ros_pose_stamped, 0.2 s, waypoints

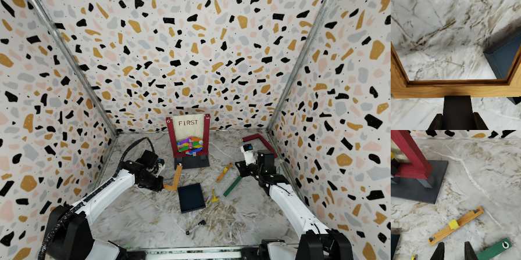R 367 -241 167, 70 37 -61, 31 -93 -21, 20. L 282 166 113, 13 -21 -97, -33 -93 16, 29. Camera -43 -27 865, 68 0 -73, -2 -100 -2
right_pose: {position: {x: 0.3669, y: -0.2414, z: 0.1671}, orientation: {x: -0.892, y: -0.100, z: -0.409, w: 0.163}}
right_gripper: {position: 0.0202}
left_pose: {position: {x: 0.2823, y: 0.1657, z: 0.1132}, orientation: {x: 0.979, y: -0.159, z: 0.081, w: 0.096}}
left_gripper: {position: 0.0294}

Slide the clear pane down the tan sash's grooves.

right_pose: {position: {x: 0.3347, y: -0.3184, z: 0.1685}, orientation: {x: -0.955, y: 0.017, z: -0.285, w: 0.085}}
right_gripper: {position: 0.0199}
left_pose: {position: {x: 0.2827, y: 0.1329, z: 0.1340}, orientation: {x: 0.917, y: -0.361, z: 0.148, w: 0.084}}
left_gripper: {position: 0.0177}
